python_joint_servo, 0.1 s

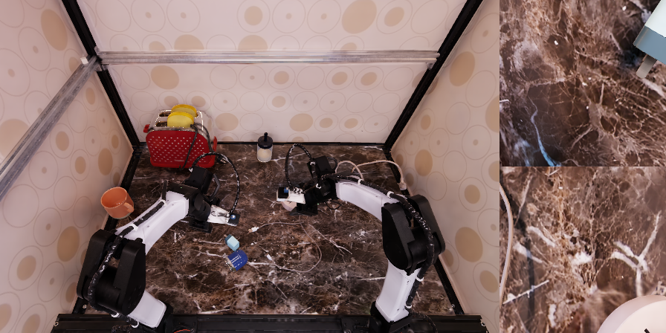R joints 21 108 74 -35 -25 -67, 371 -92 73, 16 51 -85, 99 -2 17, 48. L joints -18 89 61 -44 7 87, 309 184 95, 25 -21 -95, -92 24 -30, 64. Camera -124 62 885, 64 0 -77, 0 -100 1
right.servo_j([0.360, 1.887, 1.295, -0.604, -0.436, -1.166])
right.gripper.move(0.048)
left.servo_j([-0.318, 1.547, 1.063, -0.774, 0.117, 1.515])
left.gripper.move(0.064)

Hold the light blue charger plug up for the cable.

right.servo_j([0.418, 2.012, 1.468, -0.821, -0.473, -1.299])
right.gripper.move(0.041)
left.servo_j([-0.402, 1.648, 1.184, -0.958, 0.061, 1.647])
left.gripper.move(0.058)
